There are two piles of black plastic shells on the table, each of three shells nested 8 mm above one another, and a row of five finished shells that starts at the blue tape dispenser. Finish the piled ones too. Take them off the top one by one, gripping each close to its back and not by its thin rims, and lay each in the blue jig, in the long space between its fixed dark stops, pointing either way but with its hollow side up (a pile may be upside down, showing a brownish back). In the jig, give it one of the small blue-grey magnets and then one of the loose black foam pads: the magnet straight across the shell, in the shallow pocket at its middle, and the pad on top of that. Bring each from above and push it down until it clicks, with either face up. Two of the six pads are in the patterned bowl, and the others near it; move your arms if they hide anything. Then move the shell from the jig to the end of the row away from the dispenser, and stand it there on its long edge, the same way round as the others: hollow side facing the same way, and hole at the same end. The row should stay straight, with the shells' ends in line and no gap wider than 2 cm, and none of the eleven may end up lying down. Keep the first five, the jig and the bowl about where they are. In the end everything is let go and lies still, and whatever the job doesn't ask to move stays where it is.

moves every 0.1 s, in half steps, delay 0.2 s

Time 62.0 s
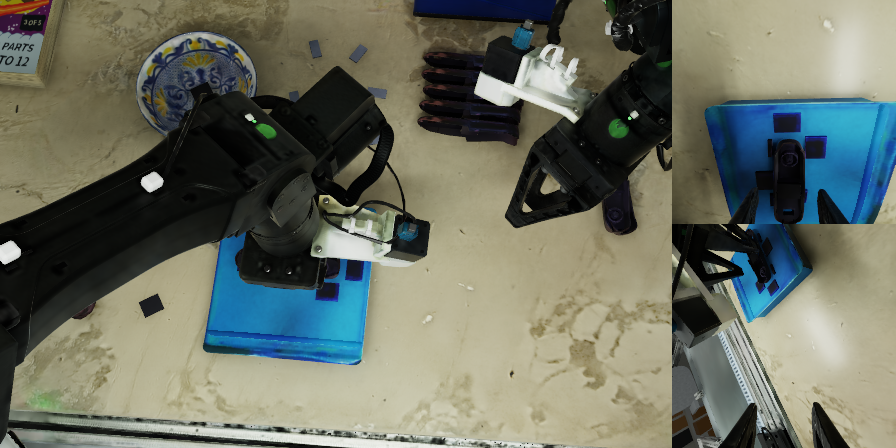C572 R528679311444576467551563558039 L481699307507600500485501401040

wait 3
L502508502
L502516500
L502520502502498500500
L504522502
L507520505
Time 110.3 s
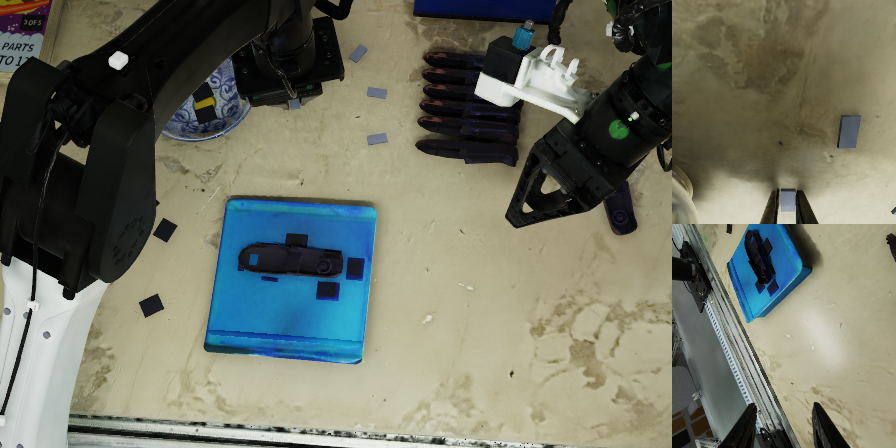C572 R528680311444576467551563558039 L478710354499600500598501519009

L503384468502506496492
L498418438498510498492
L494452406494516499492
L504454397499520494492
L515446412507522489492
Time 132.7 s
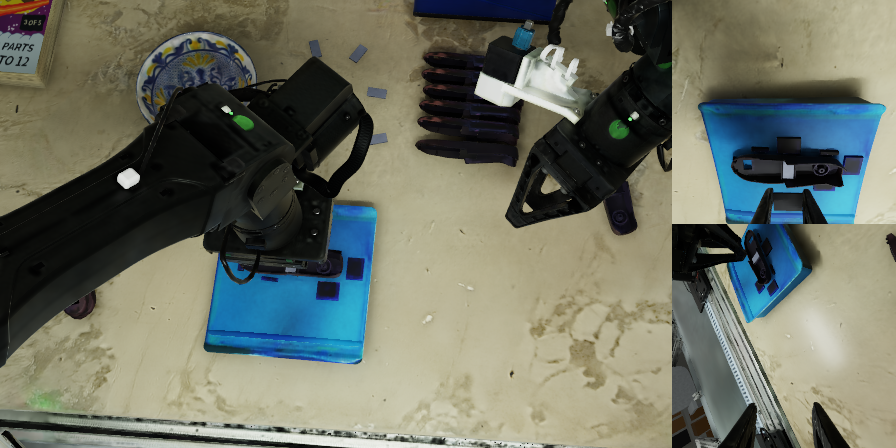C572 R528680311444576467551563558039 L477697308506600500599494487018

L500516498
L498516496
L495512494
L493512493
L493512493
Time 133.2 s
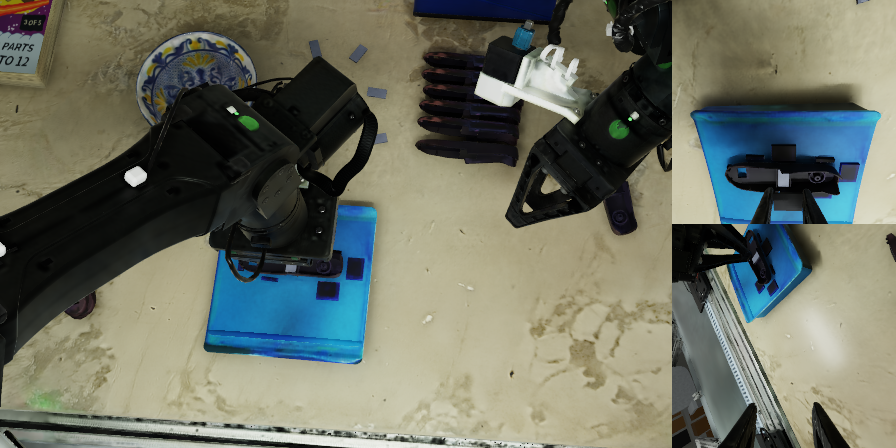C572 R528680311444576467551563558039 L478698309507600501599493487018

L493512491
L493512491
L493508493
L496504496
hold
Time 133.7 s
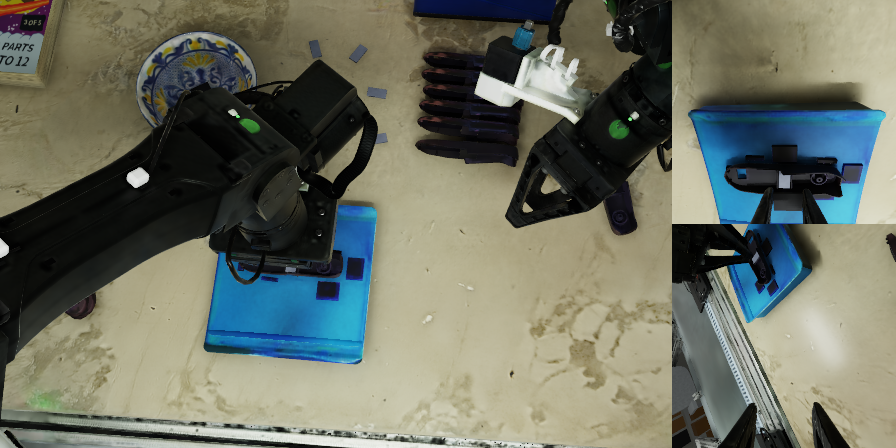C572 R528680311444576467551563558039 L478700309506600500599494486018

hold
L496502496
L494500497
L496500498
L498496500
L500496502
L500494502
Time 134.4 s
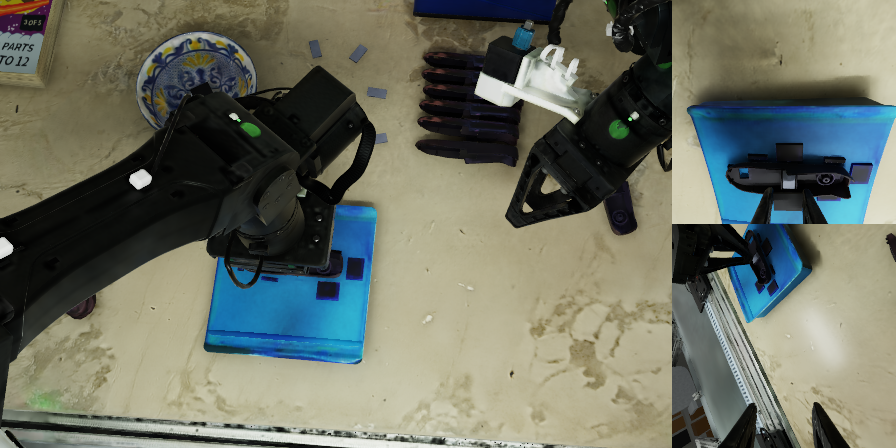C572 R528680311444576467551563558039 L477700308505600499599495486018

L500494502
L500494502
L500494502
L500494502
L500494502
L500496502
L500496502
L500496502
L502496502
L502496500
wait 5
L500506502
L502510502
L502516502
L502522500
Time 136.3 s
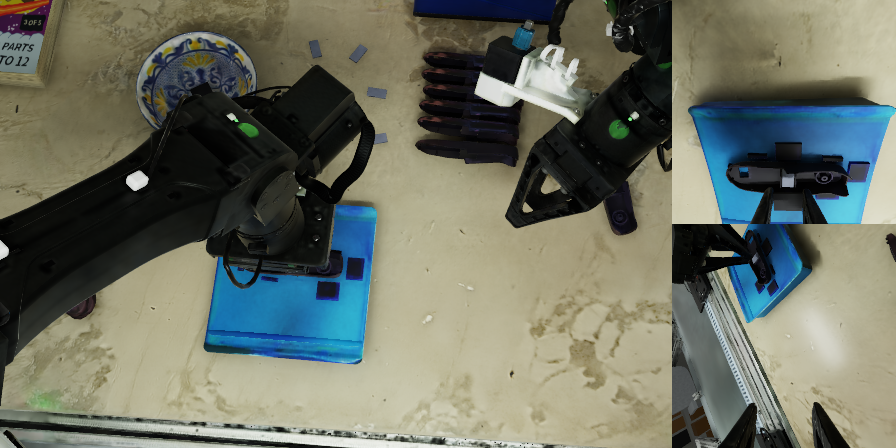C572 R528680311444576467551563558039 L477700308506600500599494486018

L502526500
L502528500
L502526500
L500528498494500505490
L498532496493500507490
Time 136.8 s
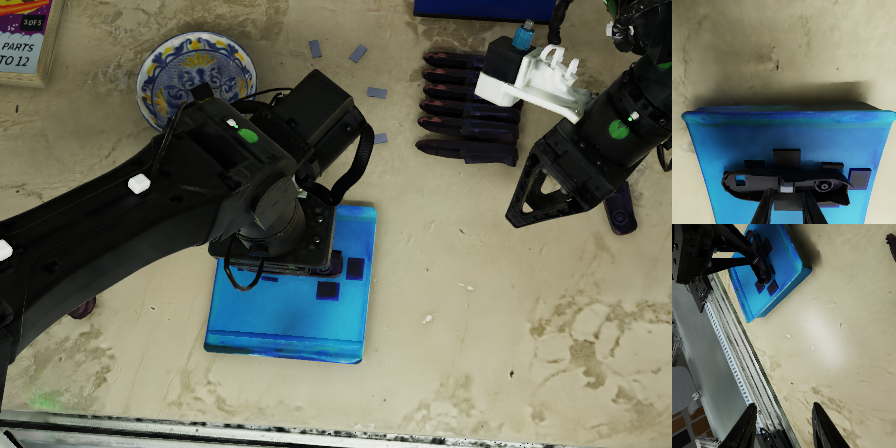C572 R528680311444576467551563558039 L478702309507600501599493486018

L495536492493500509490
L495536494493500507490
L495532494493500507490
L497528494495500507490
L496528496495500507490
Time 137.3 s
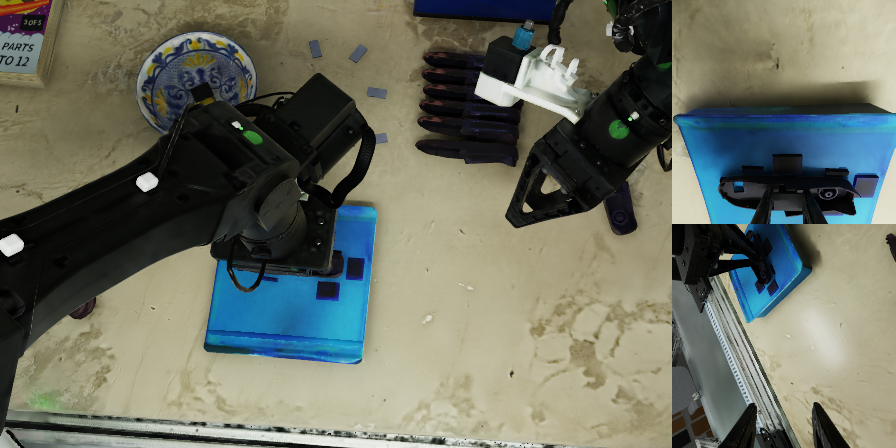C572 R528680311444576467551563558039 L478703308507600500599494486018

L498526496494500505490
L498524496494500505490
L498522496494500505490
L496520496496500504490
L496518496496500504490
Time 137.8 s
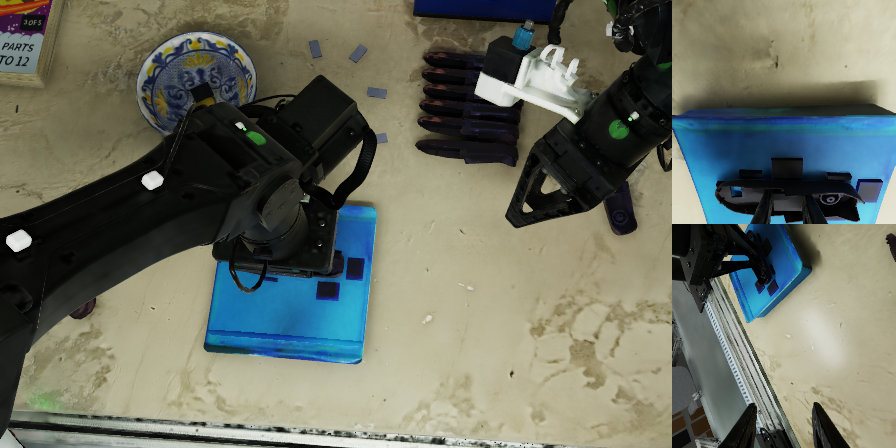C572 R528680311444576467551563558039 L478705308506600499599494486018

L498508500498500502490
L500498502500500500490
L500498502500500500514
L500498502500500500513
L500498502500500500511
L504498502
L506498501
L506498501
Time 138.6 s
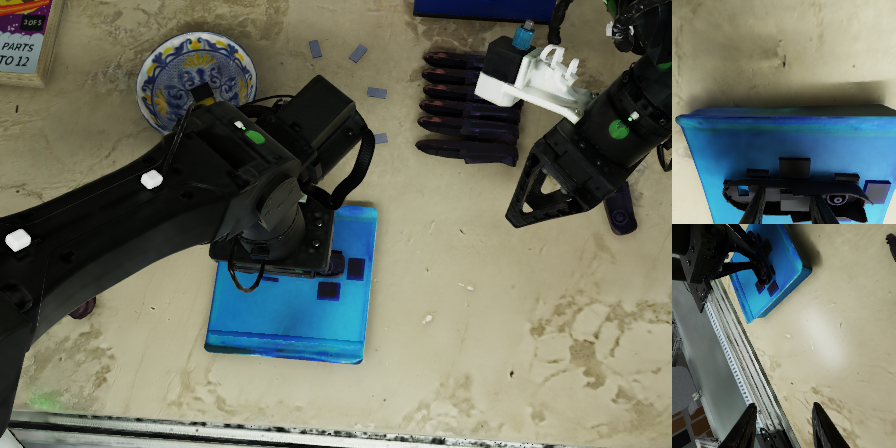C572 R528680311444576467551563558039 L477705308505600499599495486029

L509476505504500496500
L511452509505500493500
L509438509505500493500
L503428508506500495500
L496440500504508498511
L491456495504518502511
L491468493504532504506
L493470495504542504500
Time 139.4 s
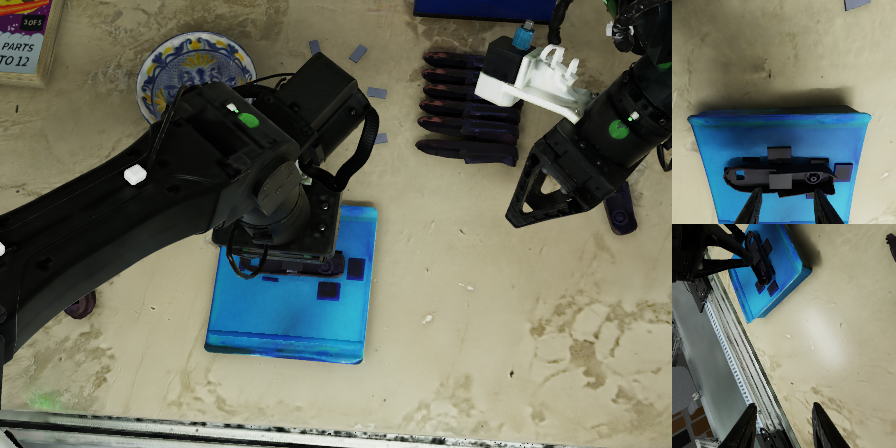C572 R528680311444576467551563558039 L479697310509600501598492484037

L498468498506550501500
L502468498508554499500
L500478496508556501500
L499484494506556501500
L499488494506556501500
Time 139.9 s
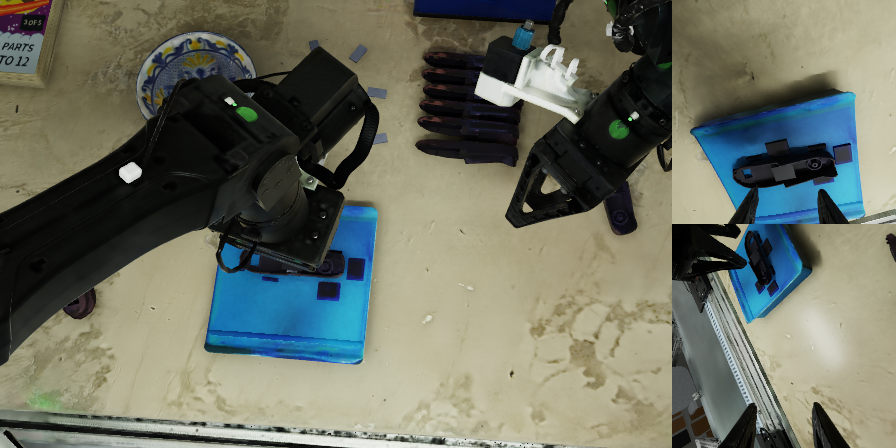C572 R528680311444576467551563558039 L479696309508600500592493461040

L499490494506556501500
L499494494504558502500
L499498492504558504500
L499498494504558504500
L499496494504558504500
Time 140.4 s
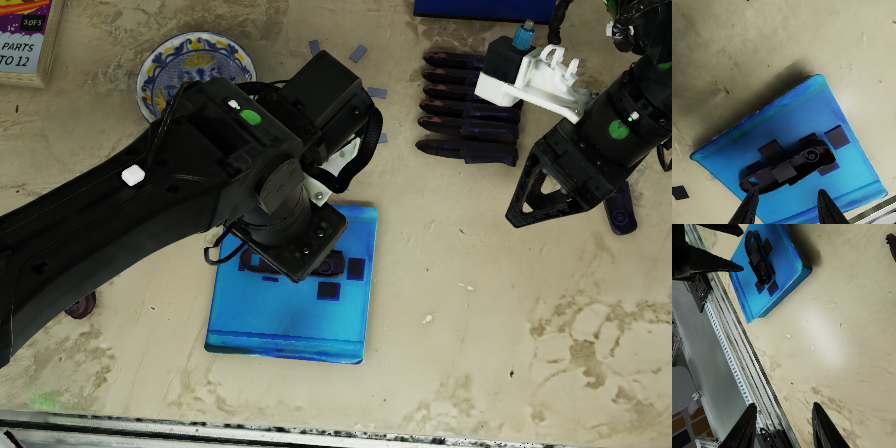C572 R528680311444576467551563558039 L479696309508600500571495430040

L499496494504558504500
L500496496504558504500
L500496496504558504500
L500496496504558504500
L502496498504558504500
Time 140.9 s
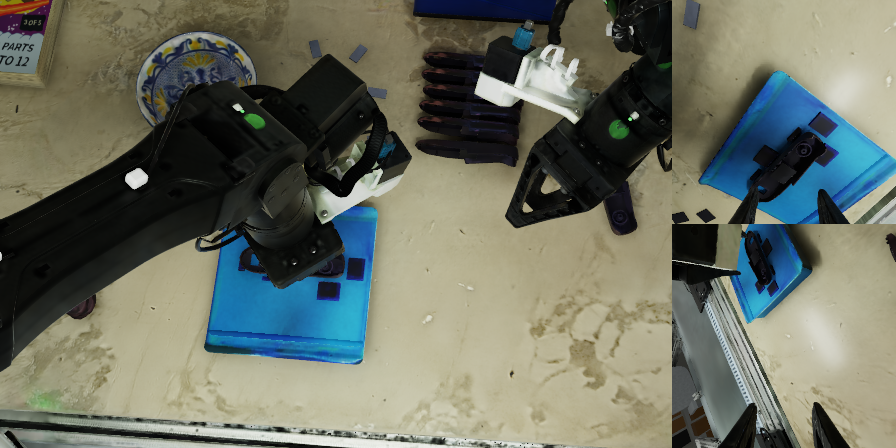C572 R528680311444576467551563558039 L480696308508600500547497412040

L502496498504558504500
L502496498504558504500
L502496498504558504500
L502496498504558502500
L504496500504558502500
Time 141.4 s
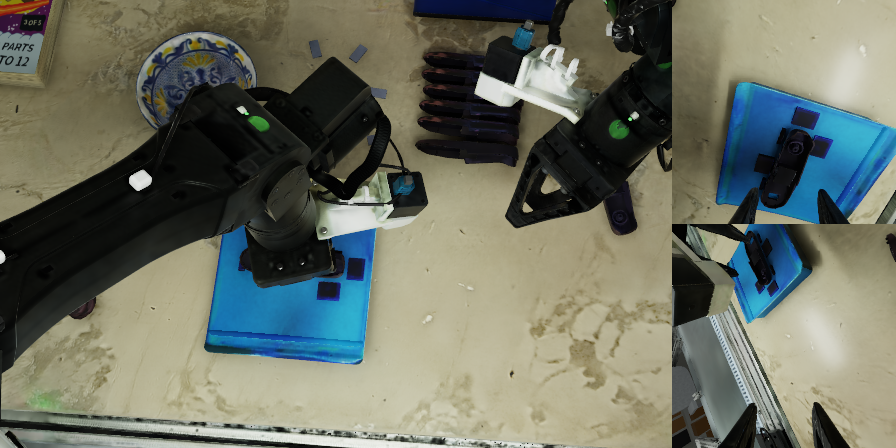C572 R528680311444576467551563558039 L481696308508600500515499401040

L502502500502542502500
L502508500502526502500
L502512500500514502500
L504516500500508502500
L500518496
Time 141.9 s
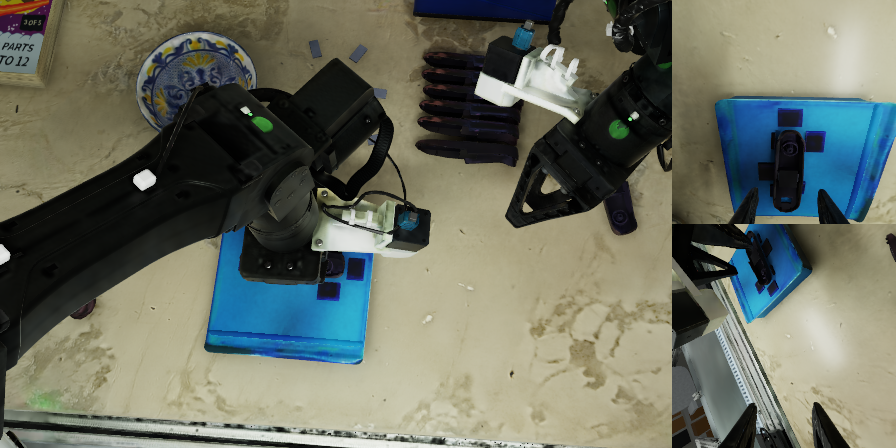C572 R528680311444576467551563558039 L481696308508600500489501401040

L497514494
L495510492
L495508494
L495508492
L493508493
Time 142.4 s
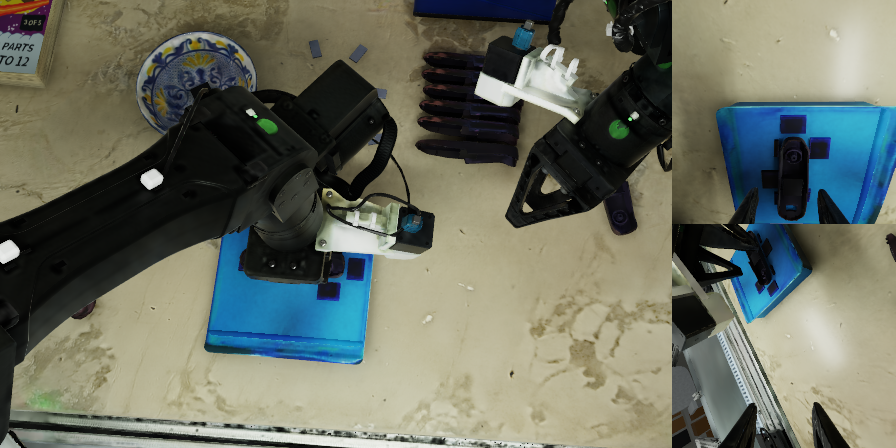C572 R528680311444576467551563558039 L482698309508600501487502401040

L493508493
L494504497
L496502498
hold
hold
